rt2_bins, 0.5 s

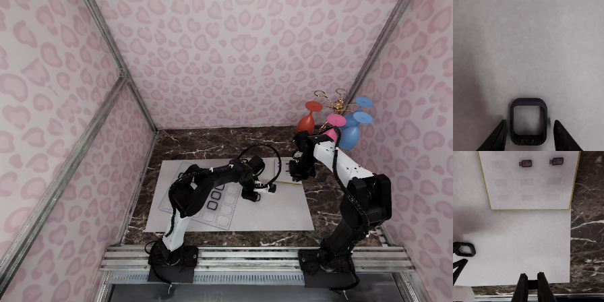R 308 -220 120, -4 9 -100, -14 -99 -8, 12. L 267 -42 24, -8 -32 -94, -98 18 2, 49. Camera -117 36 887, 60 6 -79, 4 -100 -5

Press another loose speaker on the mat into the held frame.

0 128 128 128 128 128 128 255 128 128 132 129 129 128 100
